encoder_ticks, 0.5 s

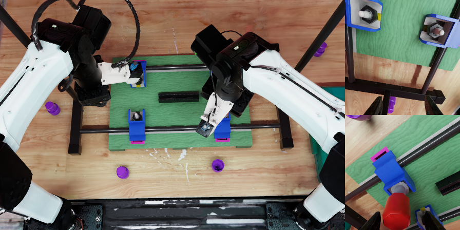R joints 39 102 85 -72 0 -109, 265 -102 117, 1 0 -100, 55 84 1, 55. L joints -20 99 84 -76 -1 57, 294 201 133, 0 0 -100, -97 -23 0, 49. Camera -7 3 846, 32 3 -95, -1 -100 -3
2488,3214,3018,1227,2048,807,55,1816,3174,3009,1187,2039,2698,49

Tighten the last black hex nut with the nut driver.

2488,3214,3018,1226,2044,807,18,1816,3174,3009,1187,2039,2698,50
